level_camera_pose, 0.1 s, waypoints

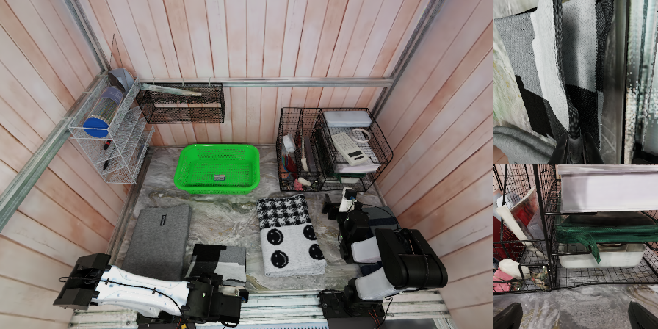R 368 783 467, 9 19 98, 100 0 -9, 88. L -110 824 166, 2 87 50, -12 50 -86, 9. Camera 885, 0 77 63, 100 0 0
R592696367509519598600500491088 L472706292502587550488550414009

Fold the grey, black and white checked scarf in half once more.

L473708292503583556493556417000
